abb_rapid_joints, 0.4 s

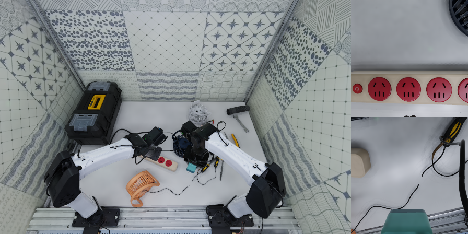R joints 36 86 74 -78 -6 59, 195 -136 159, -7 10 -99, -39 -92 -7, 40. L joints -49 94 69 -45 -14 -20, 279 59 115, 38 -8 -92, -40 -91 -9, 0. Camera -100 -50 884, 62 0 -78, 0 -100 0
T_ROB_R: MoveAbsJ [36.0,85.6,74.1,-78.1,-6.1,59.4], vmax, fine, tool0;
T_ROB_R: g_MoveTo 39.6;
T_ROB_L: MoveAbsJ [-49.3,93.9,69.1,-45.2,-14.5,-19.9], vmax, fine, tool0;
T_ROB_L: g_MoveTo 0.0;

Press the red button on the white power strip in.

T_ROB_R: MoveAbsJ [47.3,92.0,80.0,-73.3,7.3,71.8], vmax, fine, tool0;
T_ROB_R: g_MoveTo 0.0;
T_ROB_L: MoveAbsJ [-37.1,100.5,74.9,-53.2,-4.4,-10.0], vmax, fine, tool0;
